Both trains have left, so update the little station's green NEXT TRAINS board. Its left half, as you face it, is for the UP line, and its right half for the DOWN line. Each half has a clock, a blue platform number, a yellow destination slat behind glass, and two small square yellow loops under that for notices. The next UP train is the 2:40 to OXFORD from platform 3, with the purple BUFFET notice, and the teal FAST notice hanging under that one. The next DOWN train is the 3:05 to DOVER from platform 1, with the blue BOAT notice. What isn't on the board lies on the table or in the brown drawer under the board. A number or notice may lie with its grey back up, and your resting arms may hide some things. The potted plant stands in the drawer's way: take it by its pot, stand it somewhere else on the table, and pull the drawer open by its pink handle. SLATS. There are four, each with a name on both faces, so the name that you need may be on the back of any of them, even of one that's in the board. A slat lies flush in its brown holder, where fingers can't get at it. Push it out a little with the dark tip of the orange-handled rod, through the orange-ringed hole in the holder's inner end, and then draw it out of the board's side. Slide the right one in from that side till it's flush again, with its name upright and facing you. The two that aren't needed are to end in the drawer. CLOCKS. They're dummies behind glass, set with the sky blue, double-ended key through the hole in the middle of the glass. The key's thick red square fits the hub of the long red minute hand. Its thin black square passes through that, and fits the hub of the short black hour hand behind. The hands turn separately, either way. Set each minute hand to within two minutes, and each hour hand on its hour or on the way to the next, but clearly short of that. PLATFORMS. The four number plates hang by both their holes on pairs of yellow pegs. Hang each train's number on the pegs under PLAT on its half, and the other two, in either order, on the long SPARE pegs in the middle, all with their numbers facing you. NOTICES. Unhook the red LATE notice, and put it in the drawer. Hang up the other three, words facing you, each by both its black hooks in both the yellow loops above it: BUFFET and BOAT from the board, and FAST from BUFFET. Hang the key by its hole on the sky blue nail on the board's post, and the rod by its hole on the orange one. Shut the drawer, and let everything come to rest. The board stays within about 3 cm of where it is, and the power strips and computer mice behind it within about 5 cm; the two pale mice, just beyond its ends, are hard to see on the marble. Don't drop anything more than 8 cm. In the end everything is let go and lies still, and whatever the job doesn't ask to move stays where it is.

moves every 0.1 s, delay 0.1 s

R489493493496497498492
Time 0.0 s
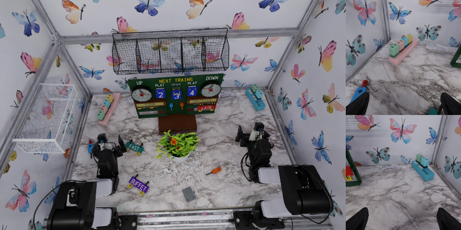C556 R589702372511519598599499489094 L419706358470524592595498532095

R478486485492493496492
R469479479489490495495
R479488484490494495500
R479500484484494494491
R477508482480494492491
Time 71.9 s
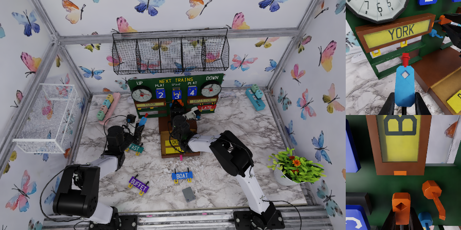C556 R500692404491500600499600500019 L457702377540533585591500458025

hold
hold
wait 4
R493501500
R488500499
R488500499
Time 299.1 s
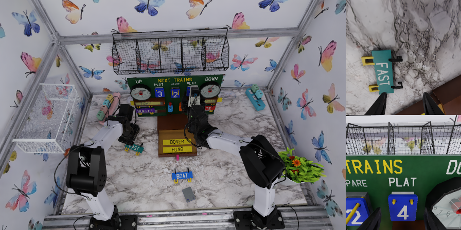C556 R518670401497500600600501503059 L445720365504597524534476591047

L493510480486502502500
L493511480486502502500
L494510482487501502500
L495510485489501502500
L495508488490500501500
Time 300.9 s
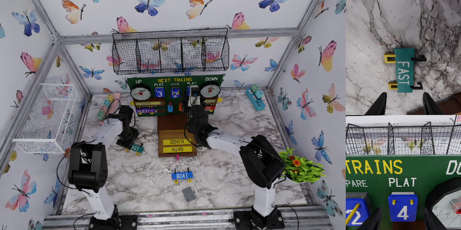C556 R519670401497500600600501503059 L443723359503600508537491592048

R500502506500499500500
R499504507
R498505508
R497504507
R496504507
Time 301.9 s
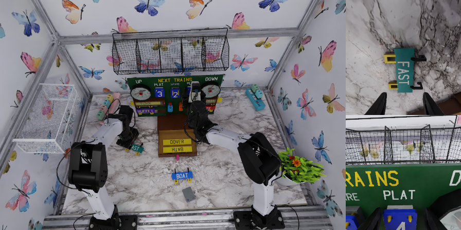C556 R519669406497499600600503503059 L443723359503600508537491592048

R497506500
R497507500
R497506500
R498505500
R498503500
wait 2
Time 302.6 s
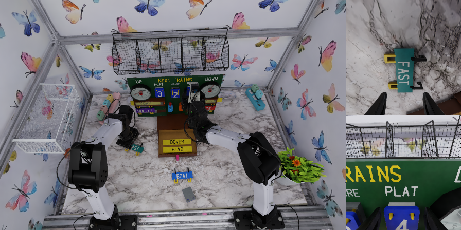C556 R519670406496500600600501504059 L443723359503600508537491592048

R500500500500500500472
R500500500500500500472
R500500500500500500485
R500500500500500500489
R500499500501500500489
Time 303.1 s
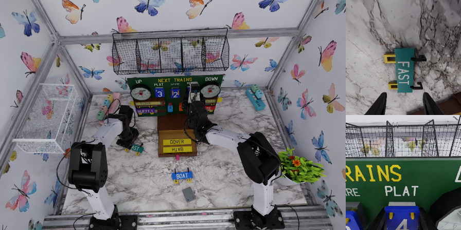C556 R518670406496500600600501504043 L443723359503600508537491592048

R500499500501500500489
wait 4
R499499495
R499499490
R499499478
R498499467
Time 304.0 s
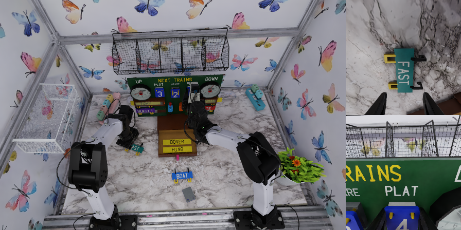C556 R518670405496499600600502504043 L443723359503600508537491592048

R488500459
R479497459498501499490
R479488464
R490483473502504502490
R496483485501505502490
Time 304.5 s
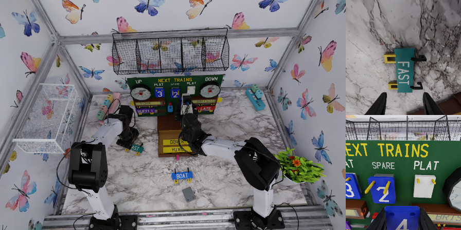C556 R508674392492502600600500508043 L443723359503600508537491592048

R496485493501505502490
R494485498501505502490
R492486500501504502490
R490494499
R492502500499502499490
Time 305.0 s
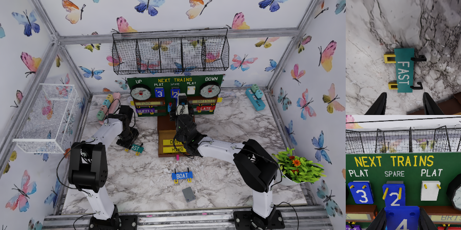C556 R505670390494499600600503506043 L443723359503600508537491592048

R493503500498503498490
R494501500499503499490
R493498500
R494498499
R497499499
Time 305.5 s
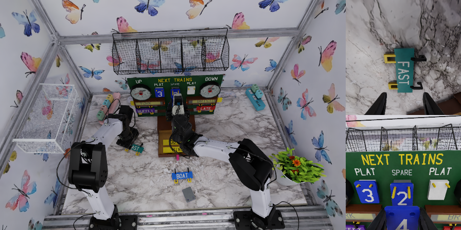C556 R500670390495499600600503505043 L443723359503600508537491592048

hold
R502499499
R502498499
R501498499
hold
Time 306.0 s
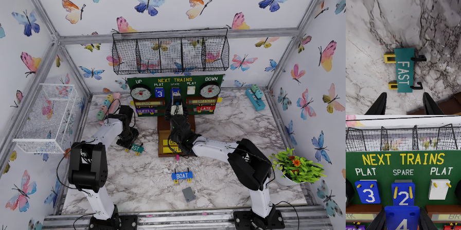C556 R500670390496500600600502504043 L443723359503600508537491592048

hold
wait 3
R500498500
R501498504
R501498507
R502498510
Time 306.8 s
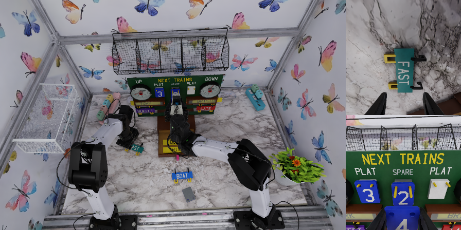C556 R500670390497500600600502503043 L443723359503600508537491592048

R501502511
R502506512
R501509510
R500508508
R499507506
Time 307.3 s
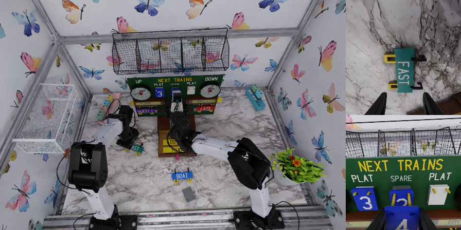C556 R500668392498499600600503502043 L443723359503600508537491592048

R499506506
R499506506
R499506507
R499506506
R500506505
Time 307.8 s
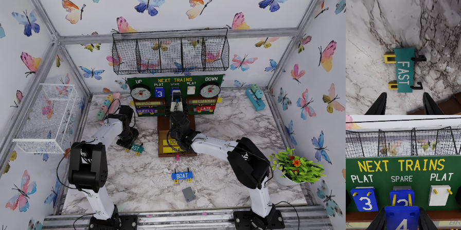C556 R500668393498499600600503502043 L443723359503600508537491592048

R500507504
R500507504
R500507504
R499505502
R499502501
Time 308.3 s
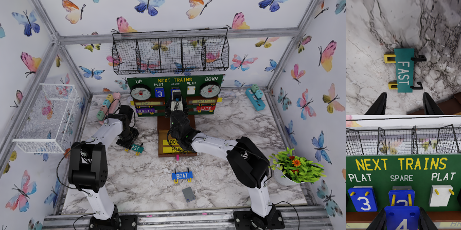C556 R500670394497500600600502503043 L443723359503600508537491592048

hold
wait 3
R500500502
R500500504
R500500506
R501499508
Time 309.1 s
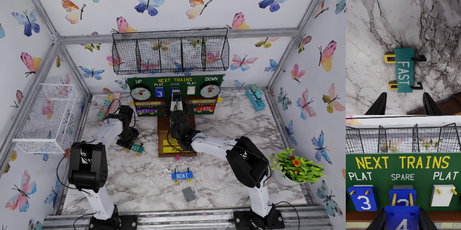C556 R500670395496500600600502504043 L443723359503600508537491592048

R501499506
R500499504
hold
hold
hold
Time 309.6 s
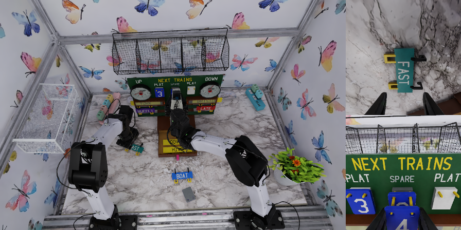C556 R500670397497500600600502503043 L443723359503600508537491592048

hold
hold
R500499502
R501499505
R501500506
R501500507
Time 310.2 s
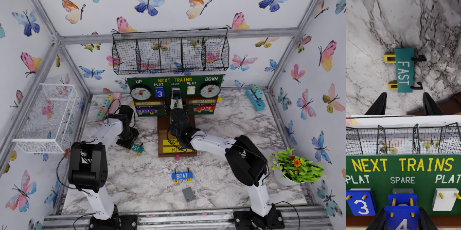C556 R500670398497500600600502503043 L443723359503600508537491592048

R500500507
R500500507
R500500505
R500500502
hold
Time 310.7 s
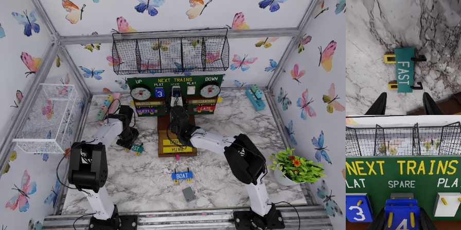C556 R500670400497500600600502503043 L443723359503600508537491592048

hold
hold
R500500500500500500514
R500500500500500500512
R500500500500500500509
hold
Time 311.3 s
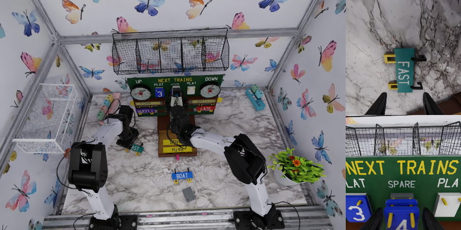C556 R500670400497500600600502503055 L443723359503600508537491592048

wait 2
R499500491
R498500482
R500501483
R501497479
R504488478
R507482478503502503500
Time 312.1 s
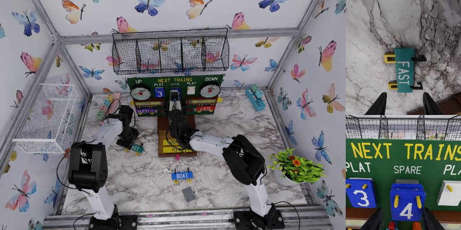C556 R498675397495504600600498505055 L443723359503600508537491592048

R507479479504502504500
R507478481504502504500
R508480483504502504500
R508482483503502503500
R508483483503502503500
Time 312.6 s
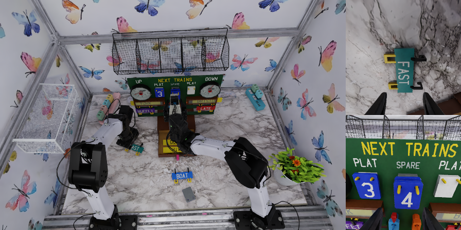C556 R498675392494503600600498506055 L443723359503600508537491592048

R507482484503502503500
R507482487503502504500
R507483490503502504500
R508484492503503504500
R508484493503502503500
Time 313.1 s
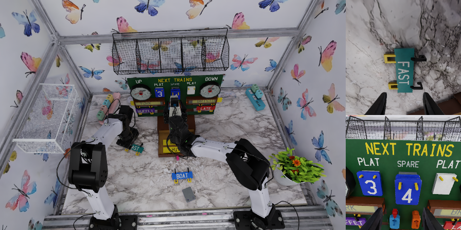C556 R498674390494503600600498506055 L443723359503600508537491592048

R508484492503502503500
R507485492503502503500
R506485494503502503500
R503489496502501502500
R502497498
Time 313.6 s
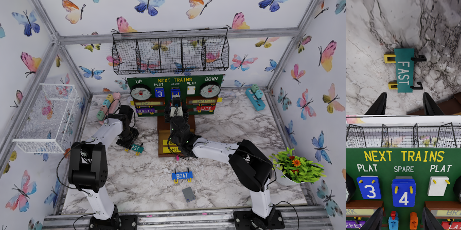C556 R500671388496501600600501504055 L443723359503600508537491592048

R501502500
R500504500
R499503500
R499503501
R499503501
R499503500
R499502500
R499502500
R499502500
R499502500
R499502500 L502510501
R499502501 L502518502
R499502501 L502520502
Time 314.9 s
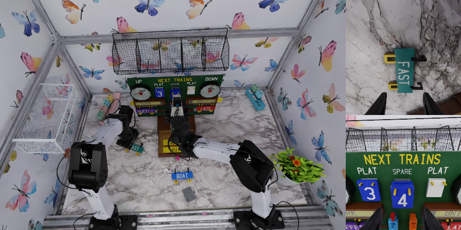C556 R500670388497500600600501503055 L443724358503600508537492593048

L503520504
L503516506
L503514507
L503512505502499501500
L503511505
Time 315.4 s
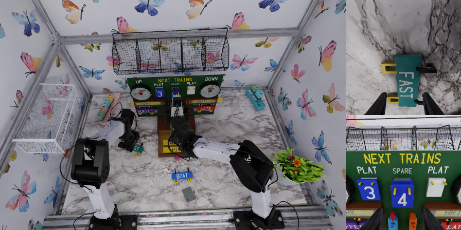C556 R500670388497501600600501503055 L443731358503600506537493593048

L502510505
L501508504
L501509503
L501509503
L501508503
